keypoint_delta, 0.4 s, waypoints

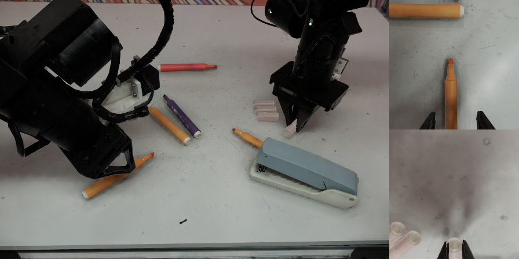R 183 388 398, 1 100 -3, 73 -3 -68, 14. L -96 361 296, 35 89 28, 66 -2 -75, 37. Camera 411, 2 71 70, 100 -3 0

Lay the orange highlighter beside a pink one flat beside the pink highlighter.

R494451515483494519461502538 L498505498499501502491499507
